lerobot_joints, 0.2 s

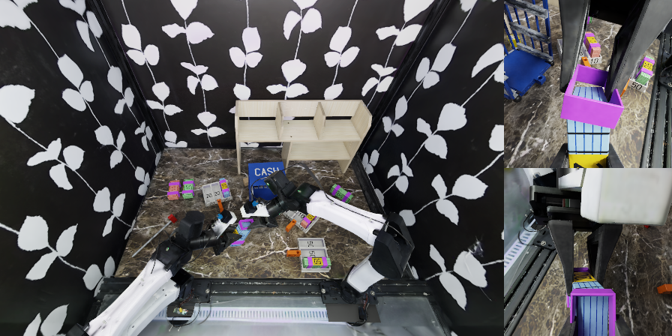R joints 48 93 74 -38 -45 -49, 181 64 197, -24 77 -59, 94 33 4, 31. L joints -30 33 24 -23 34 10, 156 109 162, 34 -83 -45, -88 -44 16, 26. Camera -134 55 883, 64 0 -77, 1 -100 1
{"right_j1.pos": 48.1, "right_j2.pos": 92.8, "right_j3.pos": 74.3, "right_j4.pos": -37.6, "right_j5.pos": -44.7, "right_j6.pos": -49.2, "right_grip.pos": 33, "left_j1.pos": -29.8, "left_j2.pos": 33.4, "left_j3.pos": 23.8, "left_j4.pos": -22.9, "left_j5.pos": 34.2, "left_j6.pos": 9.8, "left_grip.pos": 28}

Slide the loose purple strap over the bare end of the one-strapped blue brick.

{"right_j1.pos": 47.0, "right_j2.pos": 95.1, "right_j3.pos": 74.7, "right_j4.pos": -37.6, "right_j5.pos": -49.4, "right_j6.pos": -51.9, "right_grip.pos": 16, "left_j1.pos": -29.8, "left_j2.pos": 33.4, "left_j3.pos": 23.8, "left_j4.pos": -22.9, "left_j5.pos": 34.1, "left_j6.pos": 9.7, "left_grip.pos": 11}
